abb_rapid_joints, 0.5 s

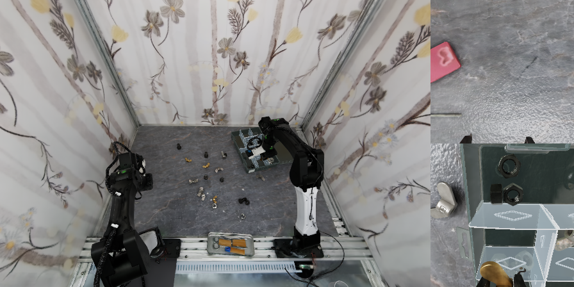R joints 12 127 116 -79 1 -94, 422 -211 97, -1 -1 -100, 96 28 -2, 16. L joints 20 64 50 -55 5 8, 237 376 137, 37 5 -93, 17 -98 1, 40. Camera -130 69 884, 63 -1 -77, 0 -100 2
T_ROB_R: MoveAbsJ [11.9,127.4,115.6,-78.5,0.6,-94.4], vmax, fine, tool0;
T_ROB_R: g_MoveTo 15.8;
T_ROB_L: MoveAbsJ [20.4,64.4,50.4,-54.5,5.3,7.6], vmax, fine, tool0;
T_ROB_L: g_MoveTo 39.7;

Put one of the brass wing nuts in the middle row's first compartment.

T_ROB_R: MoveAbsJ [12.0,137.6,117.7,-78.5,0.7,-94.3], vmax, fine, tool0;
T_ROB_R: g_MoveTo 0.0;
T_ROB_L: g_MoveTo 40.1;
